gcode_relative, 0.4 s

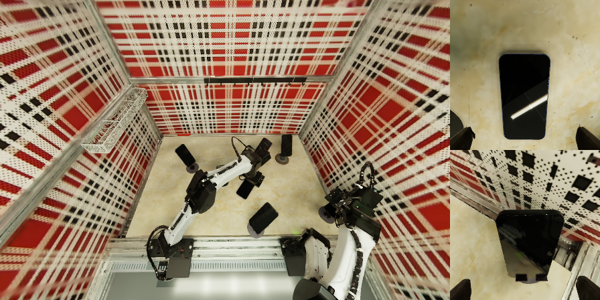R 140 -474 185, 39 -60 -70, -85 -53 -1, 93. L 311 -85 96, 14 -10 -98, -59 -81 0, 93. Camera -53 54 799, 63 0 -77, 0 -100 0

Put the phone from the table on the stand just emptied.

T1 G91 G1 X0.0 Y0.0 Z0.0 A0.0 B0.0 C0.0 S93.8
T2 G91 G1 X12.0 Y-9.3 Z-28.4 A-4.1 B-4.5 C0.6 S93.8
